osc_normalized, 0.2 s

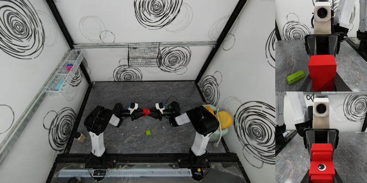R 286 -25 147, 2 100 -2, 100 -2 0, 31. L 286 16 147, 0 -100 1, -100 0 1, 31. Camera -125 55 885, 64 0 -77, -1 -100 -1

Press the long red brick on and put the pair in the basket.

[0.000, 0.016, 0.003, 0.002, 0.002, -0.002, 1.00, 0.000, 0.000, 0.002, 0.000, 0.000, 0.000, 1.00]
